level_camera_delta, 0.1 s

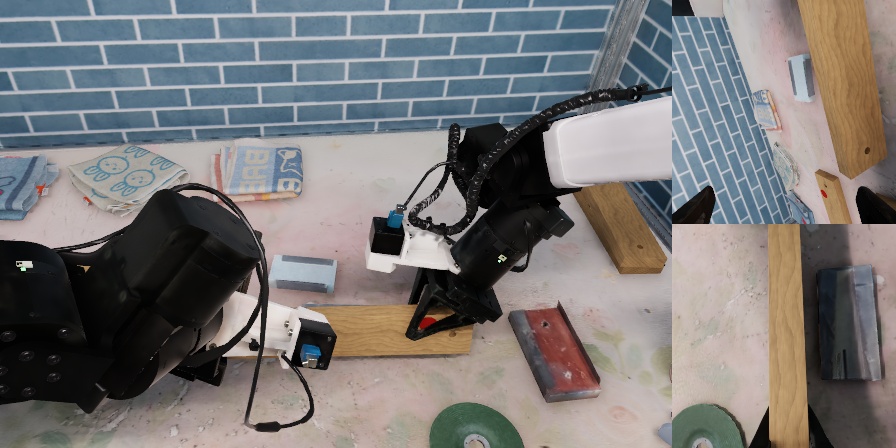R 101 491 394, -55 82 -15, -2 16 99, 18. L -88 392 356, 19 56 81, -25 82 -51, 93. Camera 561, 2 66 75, 100 -3 0

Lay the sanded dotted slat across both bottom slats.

R480463508480506515482 L533493512505497493501
